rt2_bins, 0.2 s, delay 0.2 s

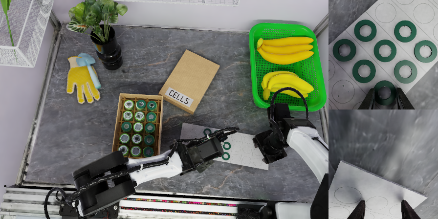R 215 -298 18, -10 0 -99, -91 -41 9, 50. L 204 -88 18, 30 -38 -87, -79 -61 0, 30. Camera 43 53 901, 34 2 -94, 6 -100 0

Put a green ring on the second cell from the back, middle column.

0 128 128 128 128 128 128 116 126 135 136 136 133 125 183
